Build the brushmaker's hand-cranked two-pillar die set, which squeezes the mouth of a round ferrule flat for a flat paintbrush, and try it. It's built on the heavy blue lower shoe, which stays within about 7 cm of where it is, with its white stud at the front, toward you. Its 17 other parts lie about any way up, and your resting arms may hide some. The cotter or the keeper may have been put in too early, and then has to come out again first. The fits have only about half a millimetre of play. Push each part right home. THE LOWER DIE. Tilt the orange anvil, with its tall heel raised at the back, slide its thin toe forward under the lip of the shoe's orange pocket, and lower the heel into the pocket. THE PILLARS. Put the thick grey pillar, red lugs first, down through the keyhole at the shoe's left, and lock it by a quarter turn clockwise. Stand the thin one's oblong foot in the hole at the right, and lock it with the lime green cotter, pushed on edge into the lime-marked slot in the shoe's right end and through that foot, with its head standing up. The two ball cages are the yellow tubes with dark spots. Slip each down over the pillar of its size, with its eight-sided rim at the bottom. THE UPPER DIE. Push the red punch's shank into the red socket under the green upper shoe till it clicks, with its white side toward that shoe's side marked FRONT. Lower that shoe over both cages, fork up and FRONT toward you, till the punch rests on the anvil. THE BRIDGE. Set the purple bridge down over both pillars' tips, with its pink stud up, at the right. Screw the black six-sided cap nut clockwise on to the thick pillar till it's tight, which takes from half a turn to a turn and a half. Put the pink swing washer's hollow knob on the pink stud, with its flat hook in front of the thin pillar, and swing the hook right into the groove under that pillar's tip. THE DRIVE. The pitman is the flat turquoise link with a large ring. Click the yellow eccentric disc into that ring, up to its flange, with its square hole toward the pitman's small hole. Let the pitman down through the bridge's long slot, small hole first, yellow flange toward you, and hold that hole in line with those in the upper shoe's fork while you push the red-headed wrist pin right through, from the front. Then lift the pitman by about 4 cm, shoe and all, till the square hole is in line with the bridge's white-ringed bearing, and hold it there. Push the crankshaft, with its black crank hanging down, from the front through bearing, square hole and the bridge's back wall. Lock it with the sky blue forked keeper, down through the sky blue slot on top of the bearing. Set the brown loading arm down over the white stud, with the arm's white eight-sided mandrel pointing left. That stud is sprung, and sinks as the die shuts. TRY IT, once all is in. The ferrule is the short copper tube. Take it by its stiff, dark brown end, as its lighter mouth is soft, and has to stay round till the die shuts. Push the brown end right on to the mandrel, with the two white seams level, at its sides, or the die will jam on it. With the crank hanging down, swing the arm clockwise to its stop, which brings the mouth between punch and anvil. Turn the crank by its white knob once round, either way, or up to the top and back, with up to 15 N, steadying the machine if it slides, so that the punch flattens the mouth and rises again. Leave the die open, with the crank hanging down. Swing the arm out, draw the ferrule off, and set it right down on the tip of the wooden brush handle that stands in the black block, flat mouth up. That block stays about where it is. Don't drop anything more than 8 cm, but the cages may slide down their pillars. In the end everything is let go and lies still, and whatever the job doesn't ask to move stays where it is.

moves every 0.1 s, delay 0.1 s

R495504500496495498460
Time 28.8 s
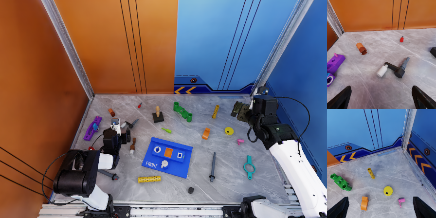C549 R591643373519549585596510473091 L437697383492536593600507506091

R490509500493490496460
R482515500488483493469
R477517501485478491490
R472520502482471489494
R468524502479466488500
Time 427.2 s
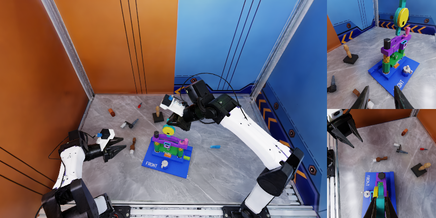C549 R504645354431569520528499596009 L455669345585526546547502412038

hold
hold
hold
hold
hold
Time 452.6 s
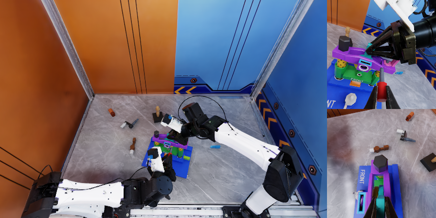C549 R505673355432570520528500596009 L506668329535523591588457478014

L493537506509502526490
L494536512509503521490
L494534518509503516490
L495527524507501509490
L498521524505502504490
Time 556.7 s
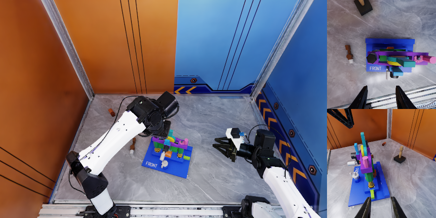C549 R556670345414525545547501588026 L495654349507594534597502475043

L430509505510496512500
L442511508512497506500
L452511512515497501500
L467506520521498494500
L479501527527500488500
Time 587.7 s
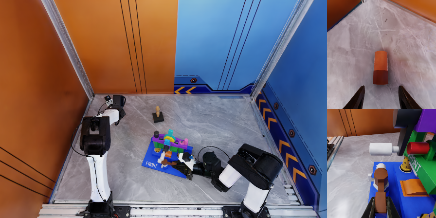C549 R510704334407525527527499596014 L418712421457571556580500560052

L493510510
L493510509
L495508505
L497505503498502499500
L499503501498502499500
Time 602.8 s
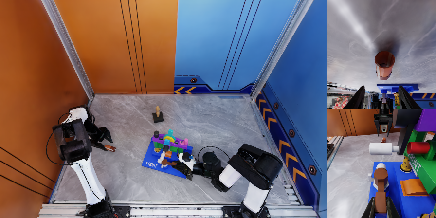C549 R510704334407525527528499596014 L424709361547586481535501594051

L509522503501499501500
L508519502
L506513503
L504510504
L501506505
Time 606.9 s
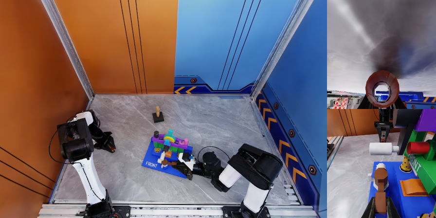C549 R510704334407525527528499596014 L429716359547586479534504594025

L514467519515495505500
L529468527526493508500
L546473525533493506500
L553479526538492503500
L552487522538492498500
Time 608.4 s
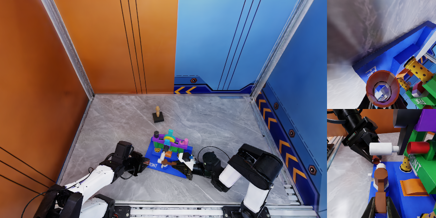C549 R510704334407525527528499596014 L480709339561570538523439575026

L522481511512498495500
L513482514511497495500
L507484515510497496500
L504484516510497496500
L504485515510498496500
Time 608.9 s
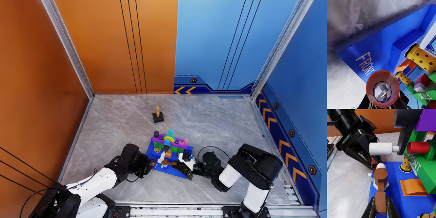C549 R510704334407525527528499596014 L486708338562567540522436574026

L504485515510498496500
L504485514510498496500
L504486513509499497500
L503488510507499497500
L503490508505500498500
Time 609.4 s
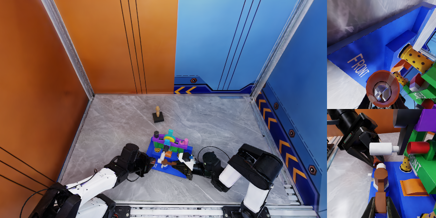C549 R510704334407525527528499596014 L487706340563565543520433571026

L502493505504500498500
L501495503
L501497502
hold
hold
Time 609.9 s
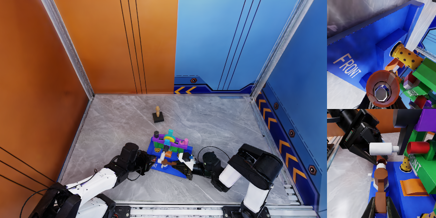C549 R510704334407525527528499596014 L487704342564562546518429568026

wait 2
L501500499
L502501499
L502501499
L503501498499500499500
L503501498
L503502498
L503502498
L503502498
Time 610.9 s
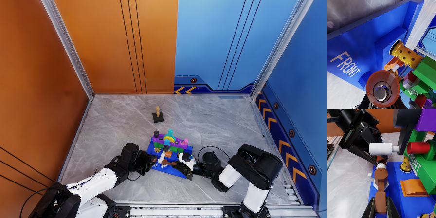C549 R510704334407525527528499596014 L488704341564561546518429568026

L503503498
L503503498
L502503499
L501503499
L500504500
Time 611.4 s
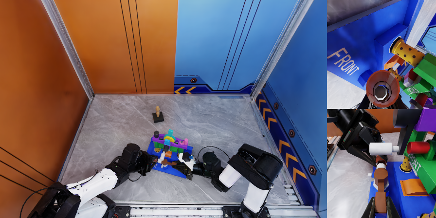C549 R510704334407525527528499596014 L489704341565561546518429568026

L500504499
L501504499
L500504499
L500503499
hold
hold
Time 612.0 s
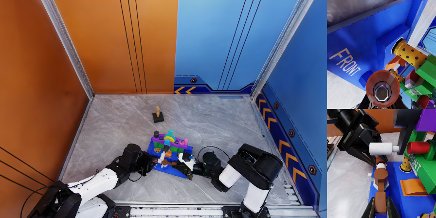C549 R510704334407525527528499596014 L490705341564561546518430569026

hold
L501499499500501499500
L502498499500501498500
L503499499
L503499499
L503499499
L503499499
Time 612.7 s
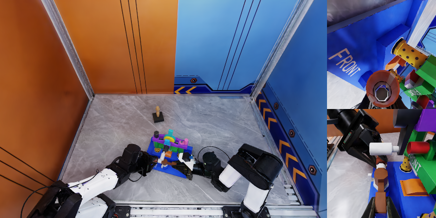C549 R510704334407525527528499596014 L490705341565561546517430569026

L503499499
L503499499
L504499499
L504499499
L503499499
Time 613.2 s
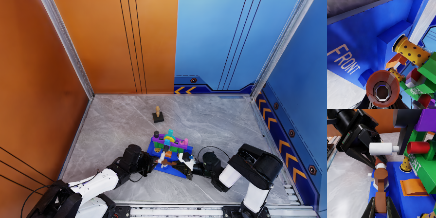C549 R510704334407525527528499596014 L491705340566560545517430569026

L502499500
hold
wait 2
L503499500
L505499500500499500500
L506499500
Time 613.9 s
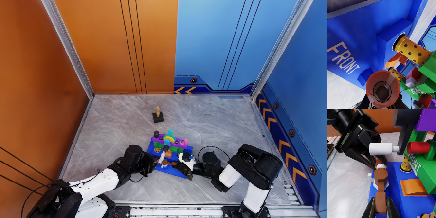C549 R510704334407525527528499596014 L492705340566560546517429569026

L506499500
L506499500
L507499499
L507498499499501499500
L507497498
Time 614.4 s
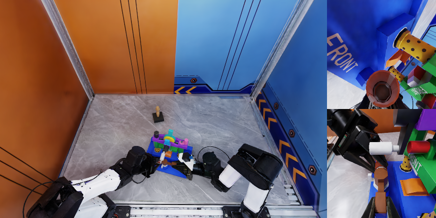C549 R510704334407526527528499596014 L494705339565560547516429568026

L508496498499503498500
L509494497499504498500
L510493496499504498500
L512492496499505497500
L513492495499505497500
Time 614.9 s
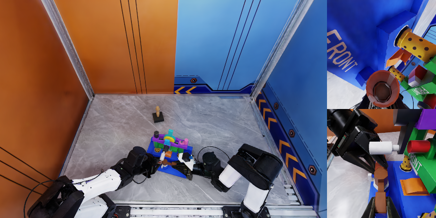C549 R510705334407526527528499596014 L495705339565560546516429569026

L514491494499506496500
L513491495499506496500
L513491495499506496500
L513491495500506496500
L513490495500506496500
L513490495500506496500
L513490495500506496500
L512490495499506496500
L512490495499506496500
L506495498500503498515
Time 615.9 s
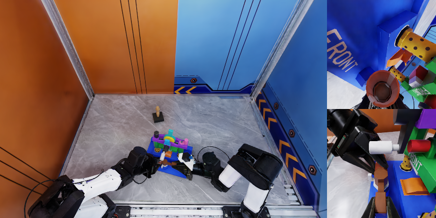C549 R510705334407526527528499596013 L495705339565561547517429569025

L499501501500499501515
L497503501500498501510
R500498499 L495507498498499502500
R500498499 L490506494497499503500
R500498500 L486505489496500504500
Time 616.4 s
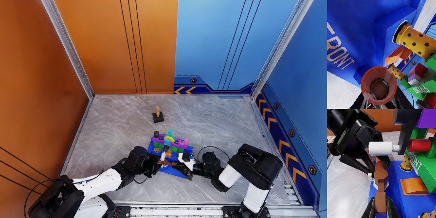C549 R510705334407526527528499596014 L496704339566560546517429568039

R500498500 L479501484495500504500
L474498481495500505500
L471496480495499506500
L468498481494498508500
L470492484494498508500
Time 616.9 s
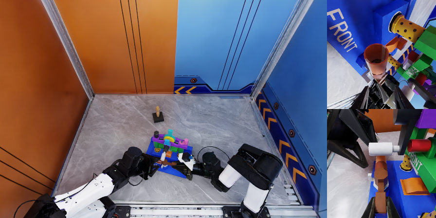C549 R510705334407526527528499596014 L493698334568558544517429568039

L473483489495498507500
L479478493498498506500
L481479494499498505500
L483488495499498505500
L485491498500497504500
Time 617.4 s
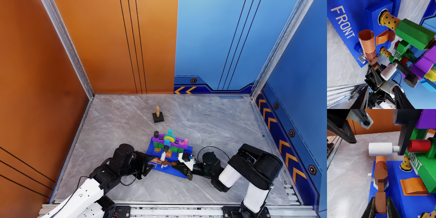C549 R510705334407526527528499596014 L488686331569558544516429568039

L487498500500497505500
L489502501500497505500
L489504502500497505500
L490504502500497504500
L490503503501497504500
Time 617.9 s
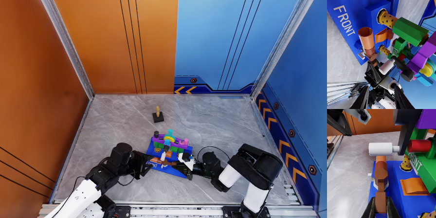C549 R510705334407526527528499596014 L487684330568559544517429569039

L491502503501497504500
L492502503501497503500
L494501502501498502500
L496501502
L498501502
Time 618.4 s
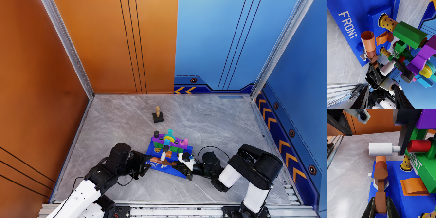C549 R510705334407526527528499596014 L485684330566560545517429569039

hold
hold
hold
R500499500500500500521
R500500500500500500521
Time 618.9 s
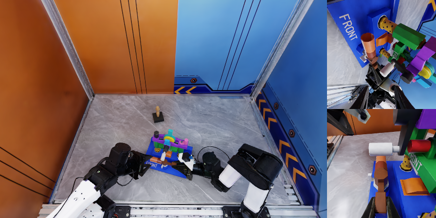C549 R510705334407526527528499596014 L484684330566560545517429569039

R498499497499506497517
R492490495500510496500
R489486494500515494500
R489486495499518492500
R491493499496521490500
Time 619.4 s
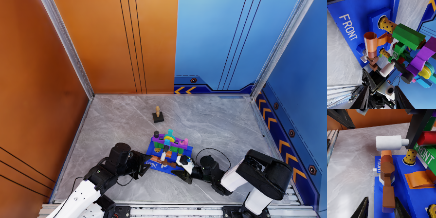C549 R510706331411534531533500594033 L484684330566560545517429569039

R492496502494523489500
R491495505494524490500
R491493505494525491500
R490492505493525492500
R490490504493524492500
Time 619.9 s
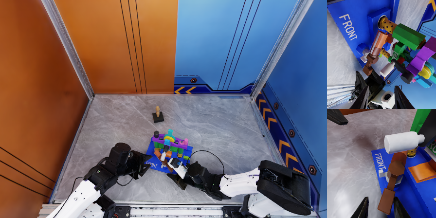C549 R506707326428551546553499585033 L484684330566560545517429568039

R489489504495524496500
R490490504498523498500
R490493503499522500500
R489494504500521502500
R486490505502520504500
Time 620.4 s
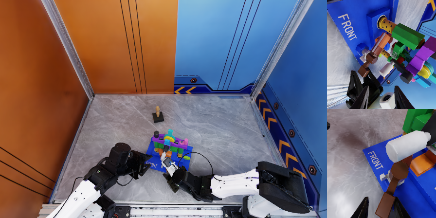C549 R503707326446561558571498570033 L484684331566560546517429568039

R484487506502519505500
R487486506503515506500
R487485506503514506500
R488486504503513506500
R485486503503511506500
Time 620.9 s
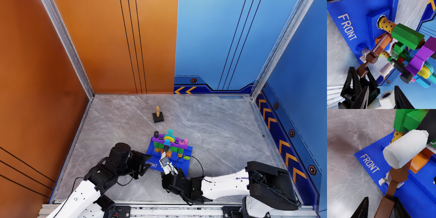C549 R501708327458562566583496556033 L484684331566560546517429568039

R485485502503508507500
R485484503503506508500
R485484502503505507500
R485484501503503507500
R486484500503502507500
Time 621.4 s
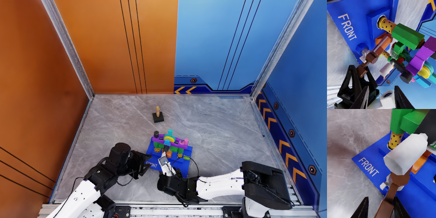C549 R499707328462561569586497550033 L484684331566560546517429568039

R487485500503502506500
R487485500503502506500
R487485500503502506500
R489487500502501506500
R493492501502501504500
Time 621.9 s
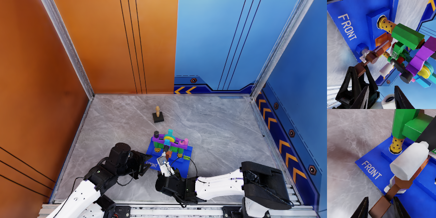C549 R497705327461560571587498549033 L484684331566560546517429568039

R494494501501500504500
R494494501501500503500
R494494501501500503500
R494494501501500503500
R495494501501500503500
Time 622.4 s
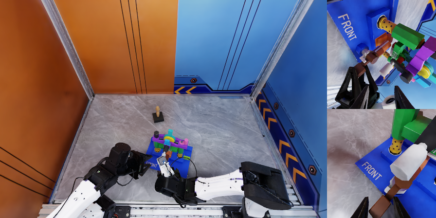C549 R497705328462559571588498548033 L484684331566560546517429568039

R495494501500499503500
R495494501500499503500
R495494501500499503500
R495494501500500503500
R495495501500500503500
R495495501500500503500
R498498501500500501512
R501501500500500499512
R503502501500501499507
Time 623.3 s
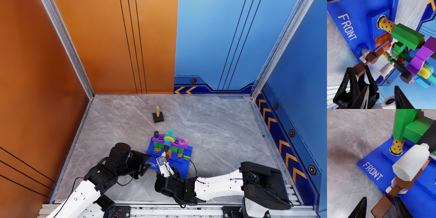C549 R496704327461558571587499549042 L484684331566560546517429568039

R507505500500501497500
R512502496500502496500 L499502499499500501500
R516500491500502495500 L498503499
R521493485500502494500 L497498500501500505500
R526490478499501492500 L496493501503501508500
R528494475494497490500 L496487504510504516500
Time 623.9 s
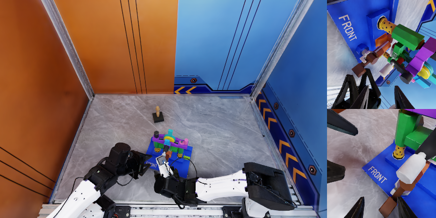C549 R495699326458555572588504548045 L484684331565560546517429568039

R528499475490494488500 L497483507516507522500
R530507478483488486500 L498485509521511530500
R530512477477482486500 L498488510524512536500
R531508474473474489500 L499489510526514539500
R532502473470468493500 L499489509527515539500
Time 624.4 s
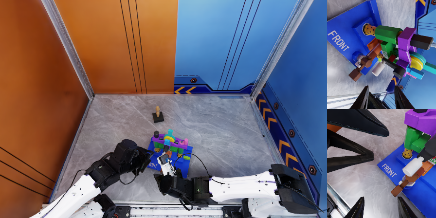C549 R495688319446560559580517557045 L486677333554565553543424549039

R534493467472463498500 L499488509527514539500
R535489460474459502500 L499487508527514539500
R538484455479457506500 L501485508527514538500
R541482453483456509500 L502483508528513537500
R548480457491458512500 L505484507529513537500
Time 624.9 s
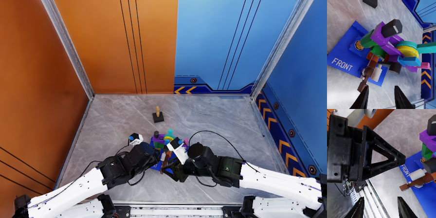C549 R501670317421556526553541574045 L491674334540567562576438518039

R552479462497461514500 L508485505529513537500
R555486476505470513500 L511490504529512535500
R553491488510478512500 L515491503529511531500
R551504507514490506500 L516504501526509526500
R549513522515498502500 L514518498523508522500
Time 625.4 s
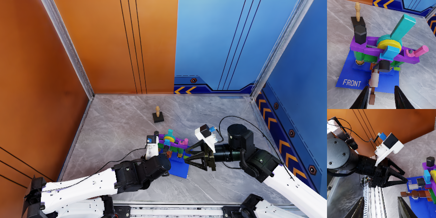C549 R521645319404527507516534593045 L498672332529558577595475483039

R551524535515507497500 L505532498516505517500
R552530543514512495500 L500534498510503512500
R551538540512514493500 L497524500507501507500
R549546535509513493500 L496518500505500505500
R540558524503510495500 L496510500504500504500
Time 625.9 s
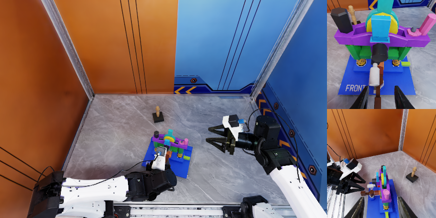C549 R544643340409520537537499593045 L500684330525552582596495474039

R532563515499507496500 L496506501503500505500
R518564502494503499500 L498502501503500504500
R509560494492500500500 L497502500503500505500
R502553488489498502500 L497502500502500505500
R500548485486498502500 L496503500502500505500
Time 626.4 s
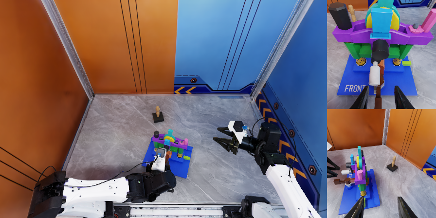C549 R556659349416521550549489586045 L500686330525551582596495474039

R498538485486497503500 L497503500502500504500
R497533485486497503500 L497502500501500503500
R497530486486497503500 L498502500
R497530486485497503500
R497530485484497503500
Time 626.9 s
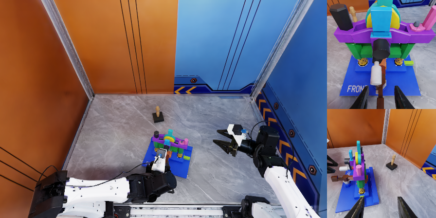C549 R556662349416520551549487586045 L500686331524550583596499474039

R497531485484497503500
R498527486485498503500
R498520489487499502500
R499512492491499502500
R499507495494499501500
